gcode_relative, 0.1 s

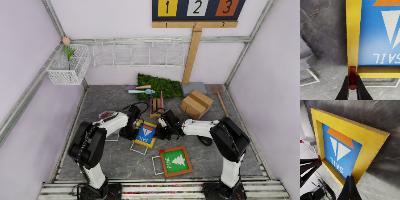R 288 32 36, 9 62 -78, -10 -77 -63, 0. L 276 176 39, 1 -1 -100, -38 -92 0, 12. Camera -117 64 877, 63 -1 -77, -1 -100 0

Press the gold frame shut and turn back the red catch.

T1 G91 G1 X-0.2 Y-1.6 Z11.6 A0.2 B-0.1 C0.0 S0.0
T2 G91 G1 X0.0 Y0.0 Z0.0 A0.0 B0.0 C0.0 S31.8
